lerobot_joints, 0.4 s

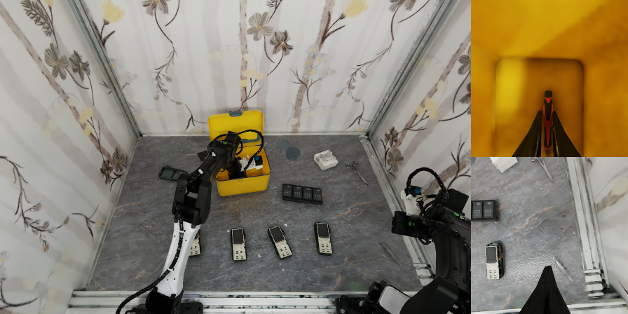R joints -39 65 48 -50 -16 -23, 225 -422 139, 46 -1 -89, -19 -98 -9, 0. L joints -20 149 131 -59 25 59, 492 56 26, 4 -44 -90, -99 -13 1, 14. Camera -100 94 904, 63 0 -78, -2 -100 -2
{"right_j1.pos": -38.7, "right_j2.pos": 64.5, "right_j3.pos": 47.5, "right_j4.pos": -50.3, "right_j5.pos": -16.0, "right_j6.pos": -23.1, "right_grip.pos": 0, "left_j1.pos": -19.7, "left_j2.pos": 148.9, "left_j3.pos": 130.6, "left_j4.pos": -59.1, "left_j5.pos": 24.8, "left_j6.pos": 58.6, "left_grip.pos": 15}

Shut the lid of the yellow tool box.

{"right_j1.pos": -32.7, "right_j2.pos": 65.5, "right_j3.pos": 51.8, "right_j4.pos": -54.4, "right_j5.pos": -16.8, "right_j6.pos": -14.9, "right_grip.pos": 0, "left_j1.pos": -19.3, "left_j2.pos": 146.5, "left_j3.pos": 134.0, "left_j4.pos": -64.3, "left_j5.pos": 26.0, "left_j6.pos": 58.8, "left_grip.pos": 32}
